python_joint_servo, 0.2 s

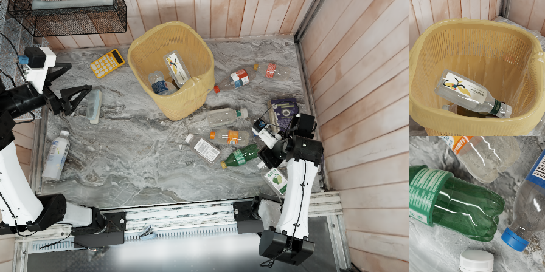R joints -20 64 63 -79 -17 -56, 198 -323 185, 25 23 -94, 62 -78 -2, 69. L joints 1 98 140 -78 49 25, 350 187 488, 56 -73 -39, -78 -62 5, 80. Camera 21 -95 1075, 26 -2 -97, -8 -100 0
right.servo_j([-0.342, 1.125, 1.104, -1.373, -0.297, -0.983])
right.gripper.move(0.069)
left.servo_j([0.020, 1.703, 2.441, -1.363, 0.848, 0.432])
left.gripper.move(0.080)

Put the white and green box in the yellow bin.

right.servo_j([-0.481, 1.081, 0.990, -1.392, -0.255, -1.158])
right.gripper.move(0.068)
